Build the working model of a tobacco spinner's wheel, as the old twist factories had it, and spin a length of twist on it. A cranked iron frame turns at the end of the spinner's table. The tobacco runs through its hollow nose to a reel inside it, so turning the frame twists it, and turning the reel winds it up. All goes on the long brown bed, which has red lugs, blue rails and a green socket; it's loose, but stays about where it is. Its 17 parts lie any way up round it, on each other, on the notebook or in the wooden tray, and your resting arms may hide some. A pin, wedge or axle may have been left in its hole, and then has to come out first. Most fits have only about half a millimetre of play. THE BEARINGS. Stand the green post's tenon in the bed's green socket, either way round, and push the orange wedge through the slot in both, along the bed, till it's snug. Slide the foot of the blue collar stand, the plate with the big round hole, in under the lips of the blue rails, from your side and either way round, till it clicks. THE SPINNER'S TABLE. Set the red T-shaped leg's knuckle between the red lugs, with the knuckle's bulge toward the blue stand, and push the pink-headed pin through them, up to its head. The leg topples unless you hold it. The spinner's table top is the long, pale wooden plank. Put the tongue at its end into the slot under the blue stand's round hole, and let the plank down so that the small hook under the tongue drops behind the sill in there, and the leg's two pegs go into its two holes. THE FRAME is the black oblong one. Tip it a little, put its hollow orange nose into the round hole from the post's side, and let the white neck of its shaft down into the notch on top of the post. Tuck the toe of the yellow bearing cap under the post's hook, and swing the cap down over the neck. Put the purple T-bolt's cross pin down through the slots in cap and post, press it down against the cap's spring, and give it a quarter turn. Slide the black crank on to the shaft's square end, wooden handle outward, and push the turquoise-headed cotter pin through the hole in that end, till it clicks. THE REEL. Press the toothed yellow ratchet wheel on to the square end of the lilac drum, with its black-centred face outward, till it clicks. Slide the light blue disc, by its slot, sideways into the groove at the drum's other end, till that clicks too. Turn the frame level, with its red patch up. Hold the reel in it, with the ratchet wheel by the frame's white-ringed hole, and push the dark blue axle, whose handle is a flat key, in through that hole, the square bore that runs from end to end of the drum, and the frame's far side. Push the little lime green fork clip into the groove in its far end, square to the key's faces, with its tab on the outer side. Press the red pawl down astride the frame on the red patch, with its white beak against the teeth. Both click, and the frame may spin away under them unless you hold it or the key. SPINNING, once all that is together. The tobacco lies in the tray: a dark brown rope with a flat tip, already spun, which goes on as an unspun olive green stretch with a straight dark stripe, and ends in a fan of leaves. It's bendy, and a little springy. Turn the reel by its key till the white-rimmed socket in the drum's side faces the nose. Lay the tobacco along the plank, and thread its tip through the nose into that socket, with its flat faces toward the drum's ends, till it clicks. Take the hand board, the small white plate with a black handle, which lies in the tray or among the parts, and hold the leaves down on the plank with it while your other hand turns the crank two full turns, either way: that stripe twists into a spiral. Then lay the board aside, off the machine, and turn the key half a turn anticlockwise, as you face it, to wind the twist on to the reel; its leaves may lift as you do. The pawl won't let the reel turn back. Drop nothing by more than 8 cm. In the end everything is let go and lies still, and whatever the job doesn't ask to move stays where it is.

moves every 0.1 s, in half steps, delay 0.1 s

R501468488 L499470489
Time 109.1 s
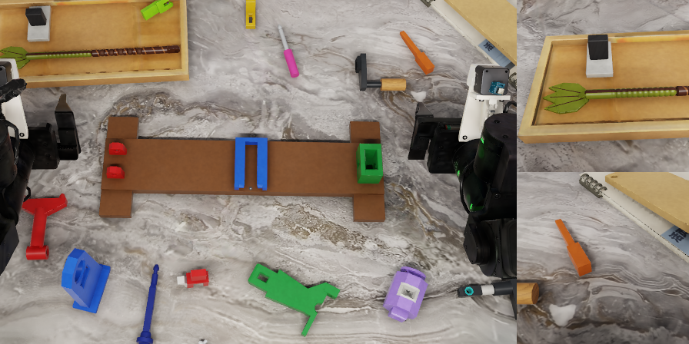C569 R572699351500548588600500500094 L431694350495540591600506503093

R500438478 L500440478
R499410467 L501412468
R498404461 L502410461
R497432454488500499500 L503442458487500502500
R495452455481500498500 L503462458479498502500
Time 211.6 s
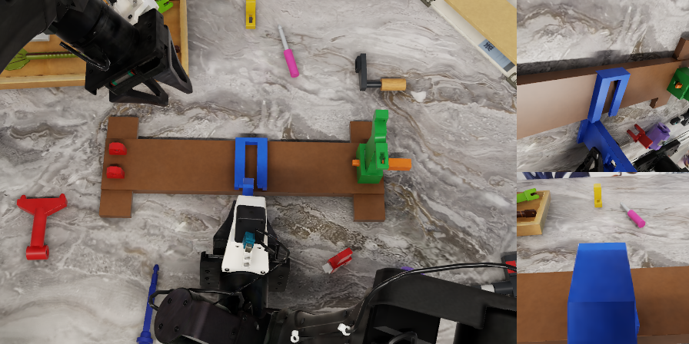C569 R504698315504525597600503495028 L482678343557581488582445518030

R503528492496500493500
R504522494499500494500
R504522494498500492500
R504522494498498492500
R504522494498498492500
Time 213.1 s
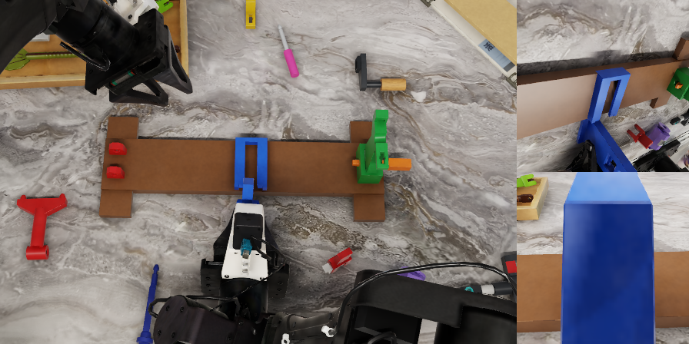C569 R504701314504526596600501495028 L482678343557581488582445518030

R502500499500500500472
R500500500500502500472
R500500500500500500489
R500500500500500500489
R498500501498500501489
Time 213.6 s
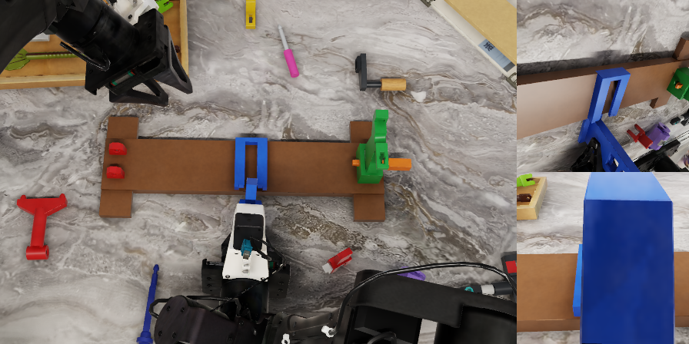C569 R504701314505526596600500495012 L482678343557581488582445518030

hold
hold
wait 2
R500490500
R502482499
R504474498500494500490
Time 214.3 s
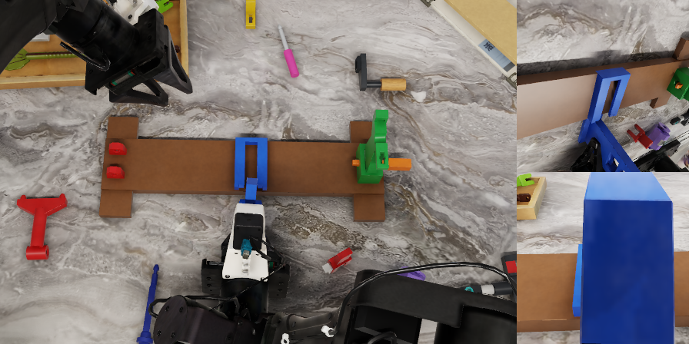C569 R504701314505526596600499495012 L482678343557581488582445518030

R503468501500488500490
R501470502501490502490
R492474502501492506490
R486478503502494508490
R488480504502496508490
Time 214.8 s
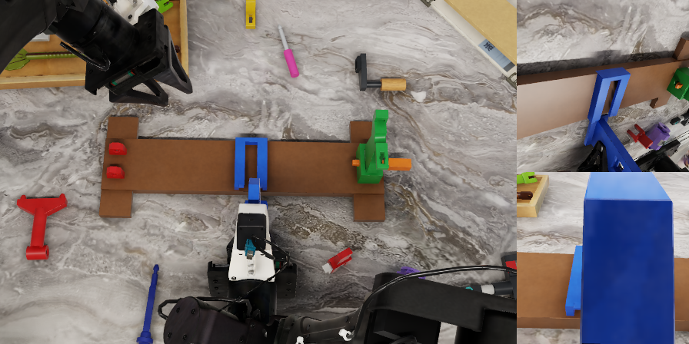C569 R506700314503527596600496498012 L482678343557581488582445518030

R490480503502496508490
R492482502502498508490
R495484503502498508490
R496490502501500506490
R498496501
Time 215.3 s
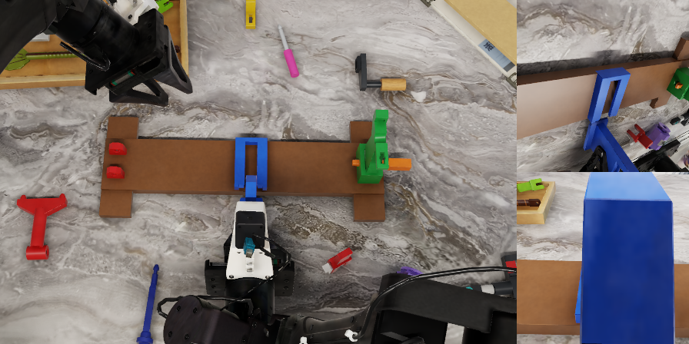C569 R504698314501526597600498500012 L482678343557581488582445518030

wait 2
R501500506
R502498513
R503498514
R499498512
R497500508
